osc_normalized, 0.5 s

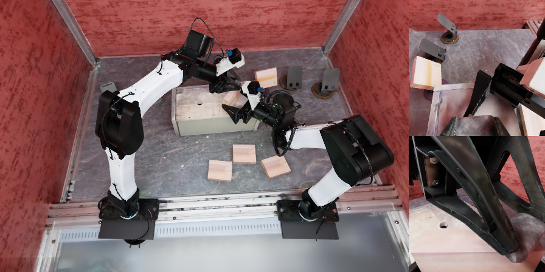R 353 -51 180, 58 81 -8, 81 -58 0, 86. L 379 -60 232, 3 -88 -48, -100 -3 -1, 36. Camera -138 35 845, 46 2 -89, 1 -100 -1

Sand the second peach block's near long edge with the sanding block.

[0.000, 0.000, 0.000, 0.000, 0.000, 0.000, 0.04, -0.189, 0.140, 0.035, -0.010, -0.038, 0.009, 0.35]
